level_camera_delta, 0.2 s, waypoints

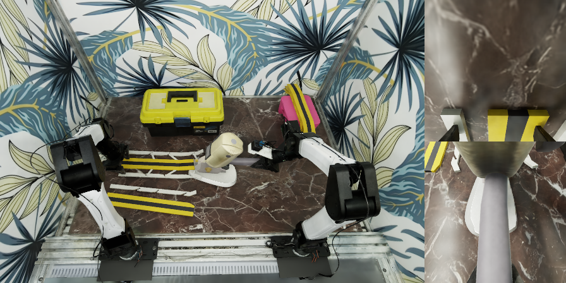R 172 782 428, -75 66 5, 7 1 100, 25. L -365 871 464, 19 98 0, 4 -1 100, 66. Camera 891, 1 83 56, 100 -1 0

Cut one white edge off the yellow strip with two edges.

R461492480490498509475 L503521479489501500500
